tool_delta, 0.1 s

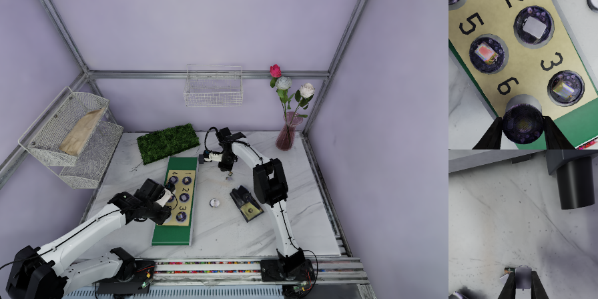R -3 837 566, -23 97 9, 23 -4 97, 15. L -246 803 323, 17 94 29, 86 0 -52, 43. Camera 897, 0 77 63, 100 0 0

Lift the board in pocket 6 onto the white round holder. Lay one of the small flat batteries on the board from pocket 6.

R490488499505481502495 L523516486497501507494
